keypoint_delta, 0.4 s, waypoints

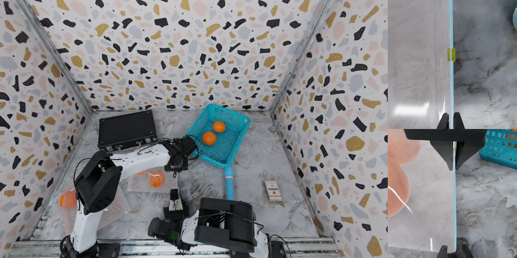R -58 775 268, -6 32 95, 100 -4 7, 13. L -65 755 397, -3 94 33, 100 1 6, 3. Camera 792, 2 77 64, 100 -2 0

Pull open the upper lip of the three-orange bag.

R511478487475506492484506500 L473460497539493502549500503
